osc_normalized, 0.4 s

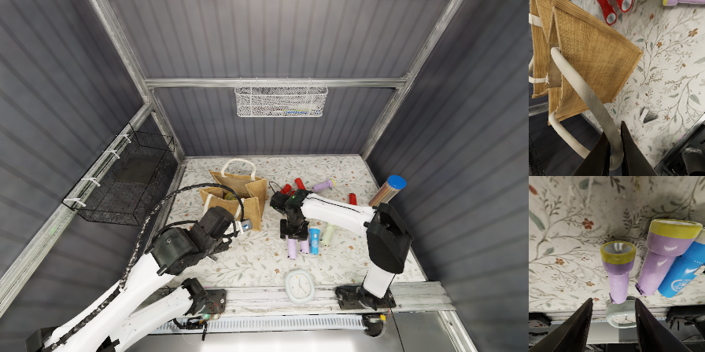R 198 -53 76, -16 1 -99, -9 -100 1, 51. L 189 201 216, 57 -8 -82, -80 -28 -53, 10. Camera -51 61 796, 63 -1 -78, -2 -100 0

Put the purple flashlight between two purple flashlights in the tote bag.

[-0.006, -0.014, -0.125, 0.015, -0.002, 0.052, -0.13, 0.000, 0.000, 0.000, 0.000, 0.000, 0.000, 1.00]
